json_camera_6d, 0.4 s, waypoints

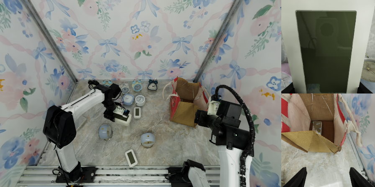R 325 114 582, 18 -6 98, 97 19 -16, 72. L -166 151 768, 13 68 72, -33 71 -62, 69. Camera 796, 0 -63 -78
{"right": {"position": [0.325, 0.114, 0.582], "rotation": [0.178, -0.979, -0.096, 0.968, 0.192, -0.161], "gripper": 0.072}, "left": {"position": [-0.166, 0.151, 0.768], "rotation": [0.933, 0.156, -0.323, -0.332, 0.715, -0.615], "gripper": 0.069}}

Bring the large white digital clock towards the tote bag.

{"right": {"position": [0.325, 0.114, 0.582], "rotation": [0.178, -0.979, -0.097, 0.968, 0.191, -0.160], "gripper": 0.072}, "left": {"position": [-0.150, 0.178, 0.807], "rotation": [0.927, 0.163, -0.338, -0.344, 0.729, -0.592], "gripper": 0.050}}
